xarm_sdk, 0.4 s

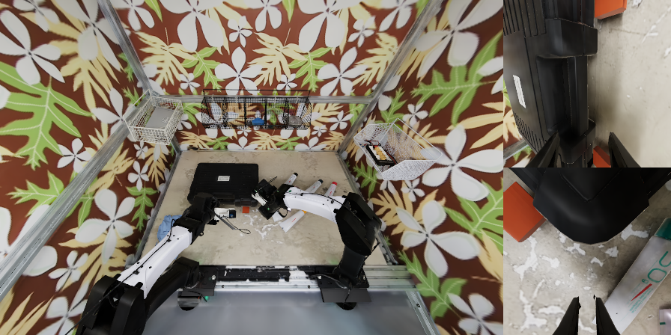R 270 -11 49, 15 17 -97, 70 -71 -1, 15. L 274 229 88, 63 -17 -76, -77 2 -64, 49. Camera -45 63 797, 63 0 -78, 0 -100 0
right.set_servo_cartesian([270.2, -11.2, 49.4, -179.4, -13.0, 44.6])
right.set_gripper_position(136)
left.set_servo_cartesian([274.3, 228.6, 87.9, -139.8, -6.4, -97.1])
left.set_gripper_position(448)

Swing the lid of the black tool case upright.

right.set_servo_cartesian([274.2, -10.2, 54.6, -179.7, -14.3, 44.2])
right.set_gripper_position(133)
left.set_servo_cartesian([277.6, 227.4, 92.9, -138.7, -7.0, -97.2])
left.set_gripper_position(449)
